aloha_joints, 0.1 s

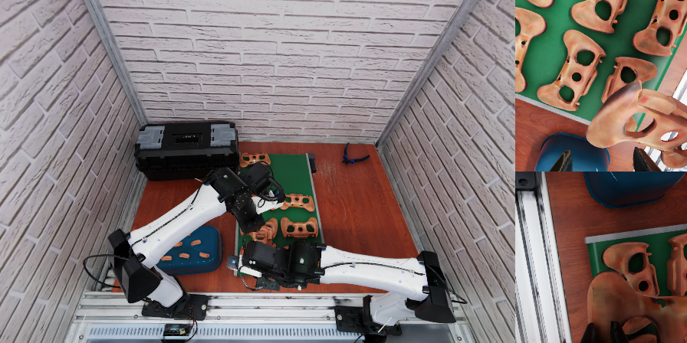R joints 81 91 77 -54 10 -11, 91 55 167, 22 35 -91, 98 -6 21, 12. L joints -44 86 89 -78 5 17, 210 78 223, 11 -25 -96, -88 -47 2, 42. Camera -110 72 900, 60 1 -80, 6 -100 4
[-0.764, 1.502, 1.559, -1.356, 0.093, 0.292, 0.45, 1.407, 1.585, 1.349, -0.939, 0.173, -0.190, 0.13]

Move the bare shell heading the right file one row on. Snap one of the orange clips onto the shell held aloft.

[-0.724, 1.250, 1.262, -1.276, 0.011, 0.055, 0.44, 1.407, 1.585, 1.349, -0.939, 0.173, -0.190, 0.00]
